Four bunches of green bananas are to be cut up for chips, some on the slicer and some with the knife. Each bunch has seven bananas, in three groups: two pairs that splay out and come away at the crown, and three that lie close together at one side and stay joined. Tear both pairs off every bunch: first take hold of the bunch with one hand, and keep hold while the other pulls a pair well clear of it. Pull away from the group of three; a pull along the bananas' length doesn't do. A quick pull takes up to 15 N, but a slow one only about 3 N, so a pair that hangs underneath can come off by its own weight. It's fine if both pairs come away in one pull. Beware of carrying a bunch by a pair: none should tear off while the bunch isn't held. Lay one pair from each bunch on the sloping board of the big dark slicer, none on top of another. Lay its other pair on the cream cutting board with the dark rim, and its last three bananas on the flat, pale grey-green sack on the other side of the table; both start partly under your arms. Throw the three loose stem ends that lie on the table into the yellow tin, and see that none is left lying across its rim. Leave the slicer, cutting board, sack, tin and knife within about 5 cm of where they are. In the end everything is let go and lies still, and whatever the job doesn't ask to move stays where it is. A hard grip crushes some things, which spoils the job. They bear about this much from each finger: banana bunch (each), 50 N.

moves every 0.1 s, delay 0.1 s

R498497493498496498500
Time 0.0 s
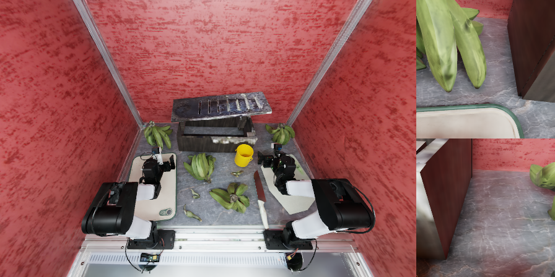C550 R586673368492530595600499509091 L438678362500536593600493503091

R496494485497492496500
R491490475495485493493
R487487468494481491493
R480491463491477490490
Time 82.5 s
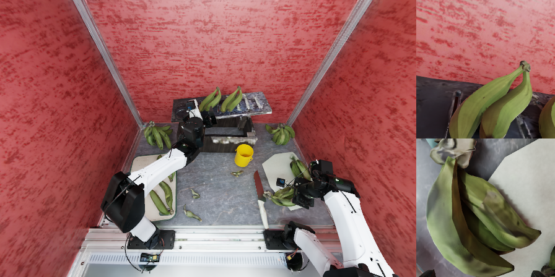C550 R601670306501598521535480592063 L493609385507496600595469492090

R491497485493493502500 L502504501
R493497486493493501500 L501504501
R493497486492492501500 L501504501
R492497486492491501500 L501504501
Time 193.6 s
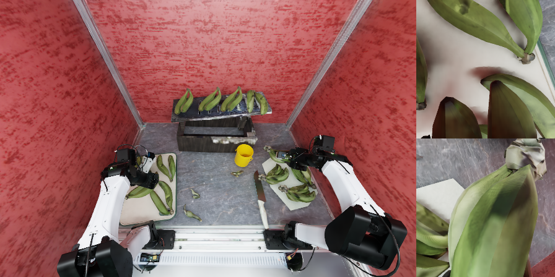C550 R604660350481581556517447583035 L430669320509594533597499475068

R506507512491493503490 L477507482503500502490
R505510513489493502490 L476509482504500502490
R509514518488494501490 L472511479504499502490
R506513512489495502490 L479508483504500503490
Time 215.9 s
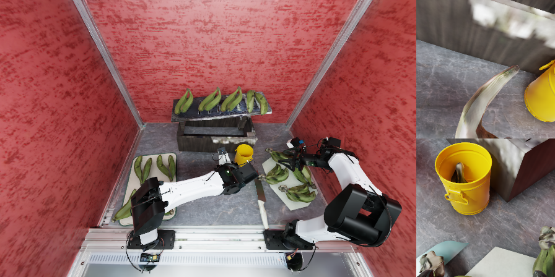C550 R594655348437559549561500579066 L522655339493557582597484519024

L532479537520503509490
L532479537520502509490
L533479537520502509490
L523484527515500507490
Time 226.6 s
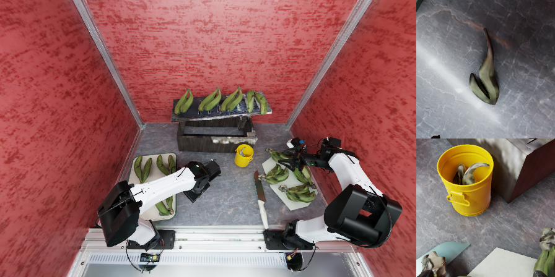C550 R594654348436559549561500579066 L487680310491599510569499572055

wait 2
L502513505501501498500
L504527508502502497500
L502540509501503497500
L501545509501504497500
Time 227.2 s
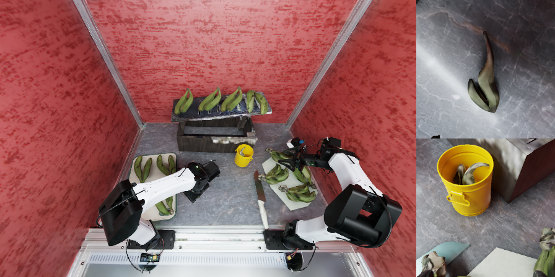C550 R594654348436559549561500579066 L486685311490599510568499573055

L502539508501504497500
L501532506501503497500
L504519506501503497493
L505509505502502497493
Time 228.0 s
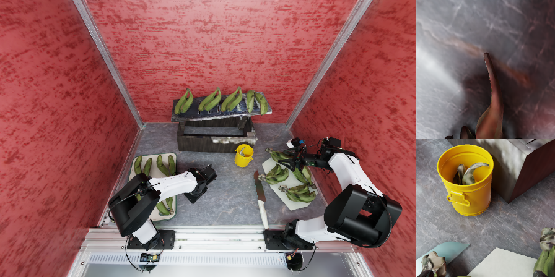C550 R594654348436559549561500579066 L485699312491599509569500572036

L501501500500502499486
L500500499500502499486
L500500499500501500486
L500500499500501500493
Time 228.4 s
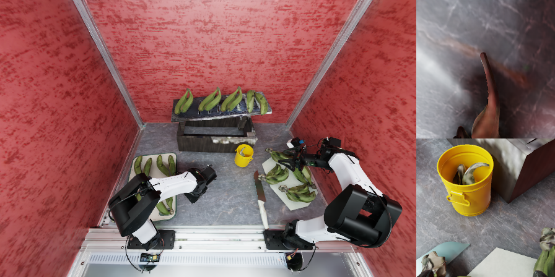C550 R594654348436559549561500579066 L485699312492599509570499571027

L500500499500501500493
L500487499500500500493
L499474499
L499460499
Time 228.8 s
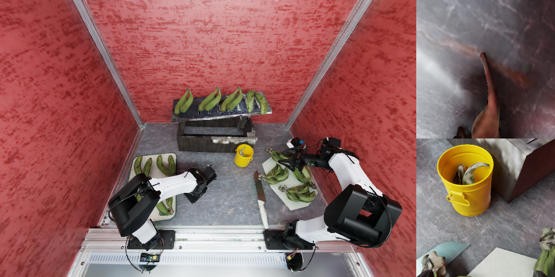C550 R594654348436559549561500579066 L484699312492599509571499571027

L501448501
L501459501
L498475498
L495490496
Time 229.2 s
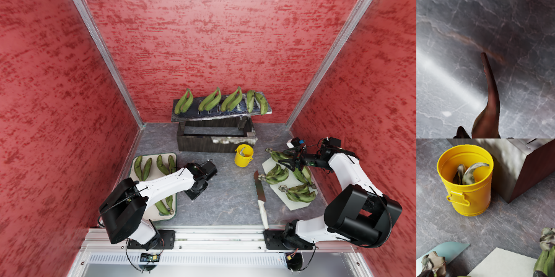C550 R594654348436559549561500579066 L486687313494599511571497571027

L496493498
L499493500
L501493501
L502493502
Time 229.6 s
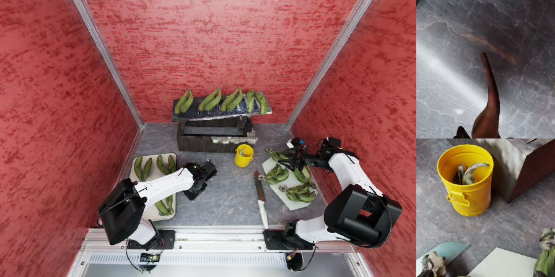C550 R594654348436559549561500579066 L484687311491599508571500571027

L502494503
L501497502
hold
hold
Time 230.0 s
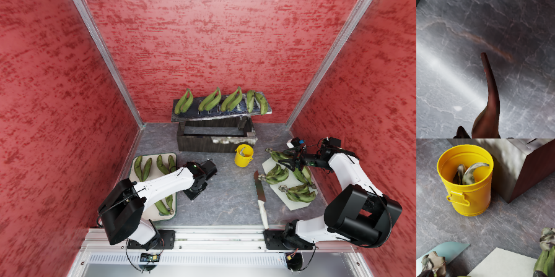C550 R594654348436559549561500579066 L485686312492599509571500571027

hold
L506494506504502500490
L512489511508505501490
L521483520512509503490
L527481525515512505490
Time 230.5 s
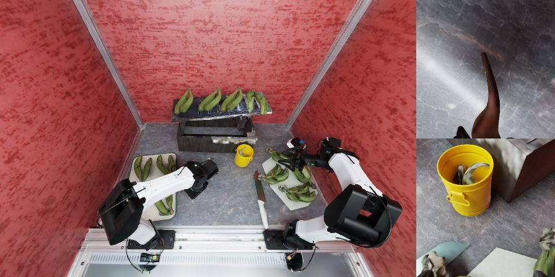C550 R594654348436559549561500579066 L487683314493599513572496569027

L520489521512509506490
L519494522512509508490
L520495524512510509490
L523493526513510508490
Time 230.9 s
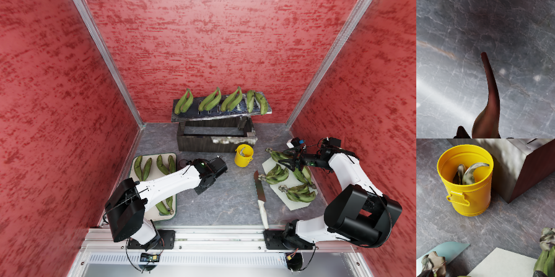C550 R594654348436559549561500579066 L495677320493596526578489562027

L527491528514511508490
L527490529515511508490
L528491529514511508490
L530491529515511508490
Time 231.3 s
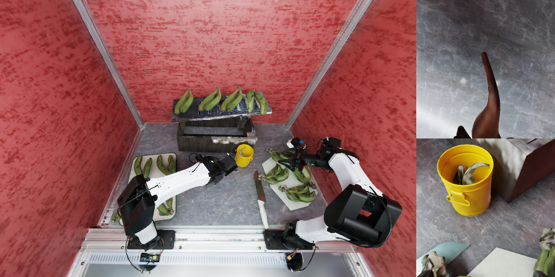C550 R594654348436559549561500579066 L503672326492592538583486553027

L531491530515511508490
L531492530515511508490
L533491531516511508490
L534490532517511508490
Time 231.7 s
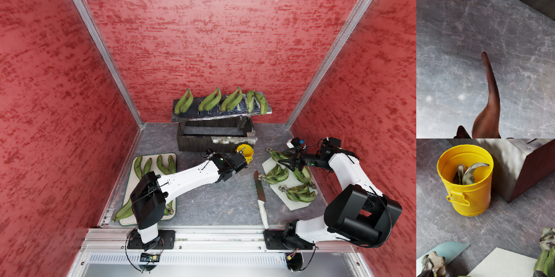C550 R594654348436559549561500579066 L512668334492586550589484543027

L535490531516511507490
L536490531517511507490
L537490532517511508490
L538490531517510508490
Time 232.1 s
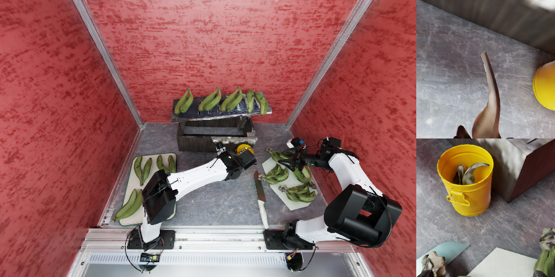C550 R594654348436559549561500579066 L523662343494577563594483529027

L540490531517510508490
L540489531517511508490
L539490530517510508490
L540491530518510508490
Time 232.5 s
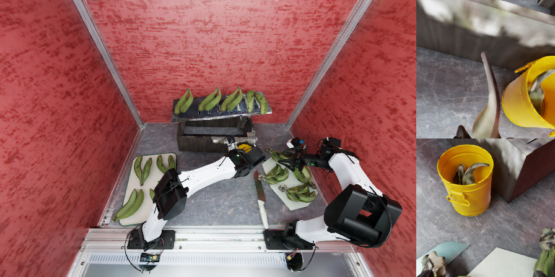C550 R594654348436559549561500579066 L532658350497569572597484519027

L542492530518510508490
L540494528517510508490
L542497529518510508490
L543499529519510508490
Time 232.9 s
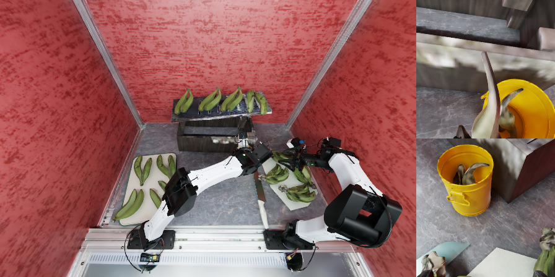C550 R594654348436559549561500579066 L544654359502557582599490505027

L537501524517509506490
L530512518513506505490
L522517513511504503490
L518522510509503502490
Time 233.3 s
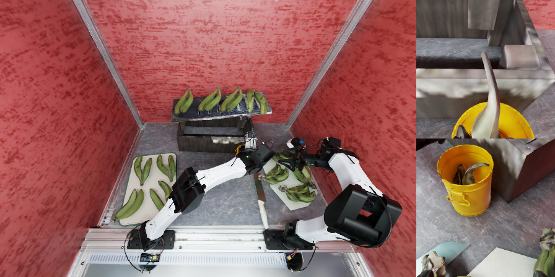C550 R594654348436559549561500579066 L552654365506547588600496495027

L515526508507502502490
L512529506505501502490
L510528504504501501490
L507527503
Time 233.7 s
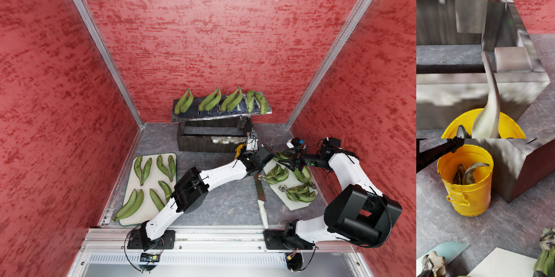C550 R594654348436559549561500579066 L555657367508542590600497493027

L506525502
L507523502
L507523502
L506523502
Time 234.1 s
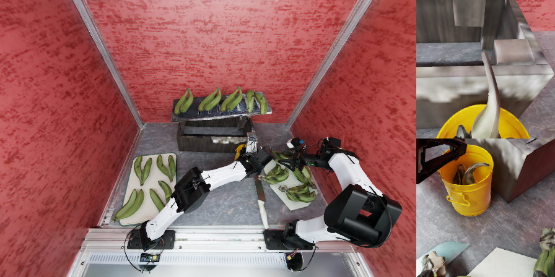C550 R594654348436559549561500579066 L555660367508542591600497493027

L506524502
L505522502
L505521501
L505520501
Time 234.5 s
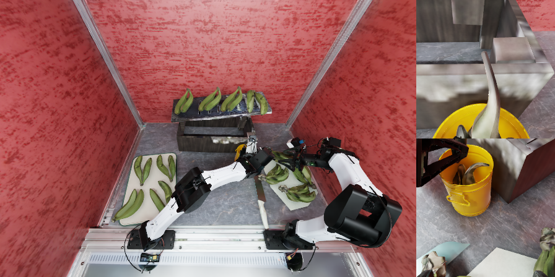C550 R594654348436559549561500579066 L555661367508541591600496492027

L505519501
L504517501
L503511500
L502501501
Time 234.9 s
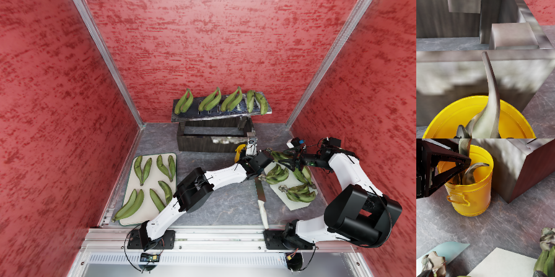C550 R594654348436559549561500579066 L556667367508541591600499492027

L501494501
L501494501
L500496501
L500496500
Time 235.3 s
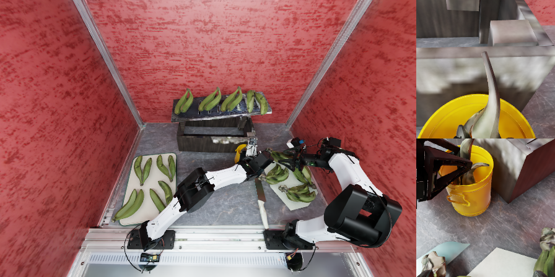C550 R594654348436559549561500579066 L557667367508540591600498492027

L500497500
L500497500
L500497500
L500497500
L500497500
L500497500500500500528
L500497500500500500528
L500497500500500500519
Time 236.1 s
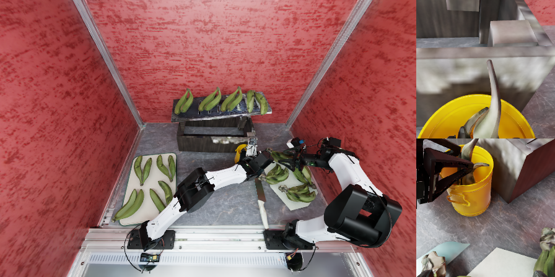C550 R594654348436559549561500579066 L557667367508540591600498492044

L500497500
L500498500
hold
L499488497
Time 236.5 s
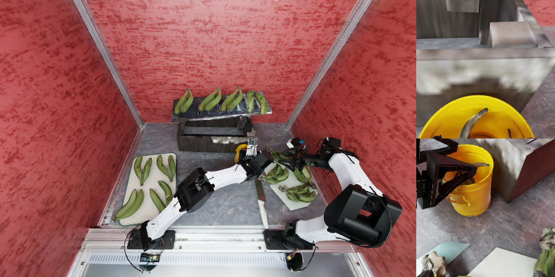C550 R594654348436559549561500579066 L557667367508540591600498492053

L498477494
L488467488
L478460482
L465465480
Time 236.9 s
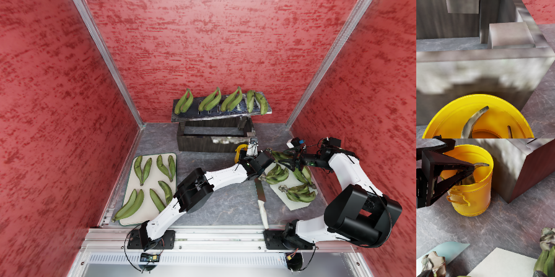C550 R594654348436559549561500579066 L556664366507542591600501492053

L457473482501499497500
L462486487501499497500
L467495490501499497500
L472498491501499496500
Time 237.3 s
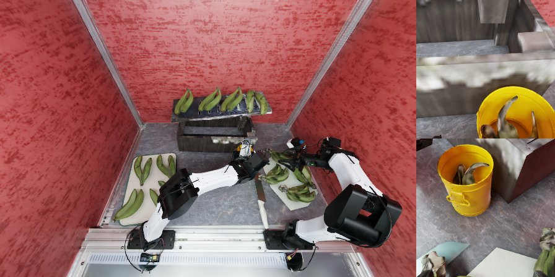C550 R594654348436559549561500579066 L545657359507542591600501491053

L472498492501499496500
L476493495502500495500
L480489498502500495500
L484490499502500495500
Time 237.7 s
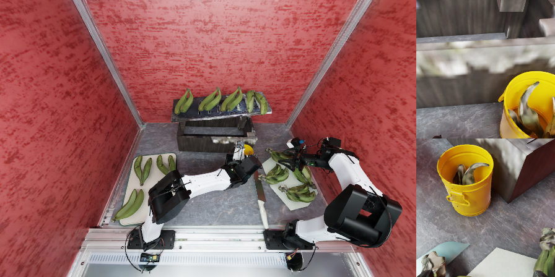C550 R594654348436559549561500579066 L536658355506542590600502492053

L487493499501500496500
L488496498501501497500
L488497498501501497500
L488496498501501497500
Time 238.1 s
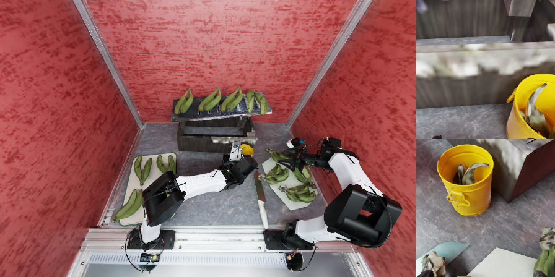C550 R594654348436559549561500579066 L533657354507541591600501492053

L488495498501501497500
L491495499500501497500
L494495500500501497500
L496496501500501497500
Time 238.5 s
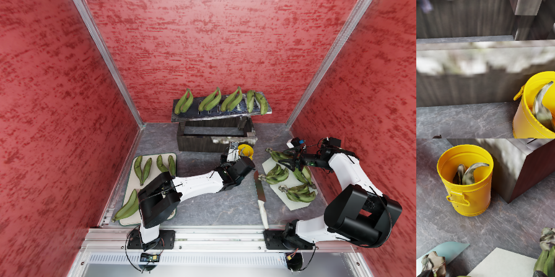C550 R594654348436559549561500579066 L530657354507541591600501493053

L496497500
L496497500
L496497500
L497497501
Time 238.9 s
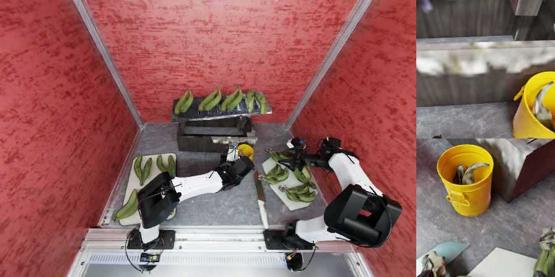C550 R594654348436559549561500579066 L530657354507541591600500492053

L499497501
L501500500
hold
L500502499
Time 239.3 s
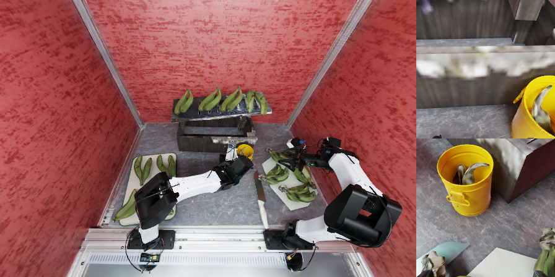C550 R594654348436559549561500579066 L529656354508540591600498492053

hold
hold
hold
hold
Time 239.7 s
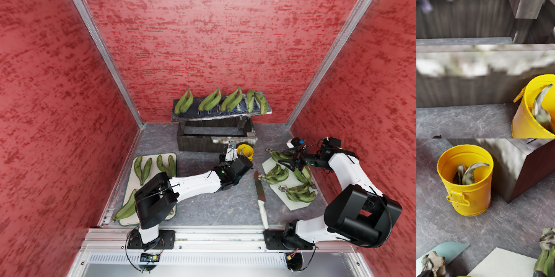C550 R594654348436559549561500579066 L529656354508540591600498492053

hold
hold
hold
hold
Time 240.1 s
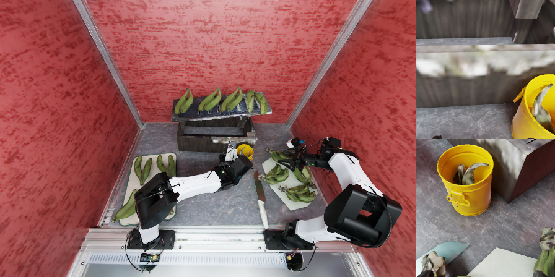C550 R594654348436559549561500579066 L529656354508541591600498492053

hold
hold
hold
hold
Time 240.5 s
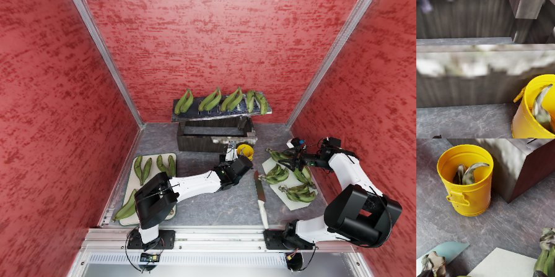C550 R594654348436559549561500579066 L529656354508541591600498492053

hold
hold
hold
hold
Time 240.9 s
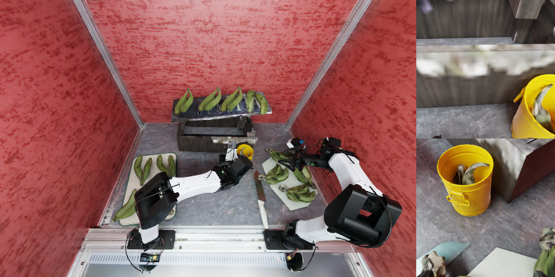C550 R594654348436559549561500579066 L529656354508540591600498492053

done
